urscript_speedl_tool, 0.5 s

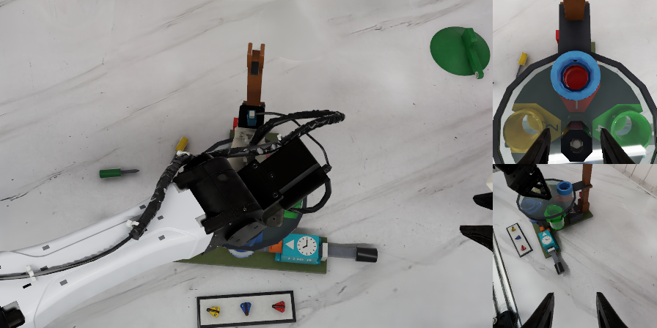R 293 631 212, -67 62 41, 52 0 86, 40. L 7 711 280, 4 87 50, 100 1 -9, 46. Camera 853, 1 91 41, 100 -1 0

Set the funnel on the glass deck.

speedl(in_tool([0.000, 0.000, 0.000, 0.00, 0.00, 0.00]), a=5) # right
rq_move(142) # right
speedl(in_tool([0.004, -0.100, -0.085, 0.02, 0.01, -0.01]), a=5) # left
rq_move(125) # left
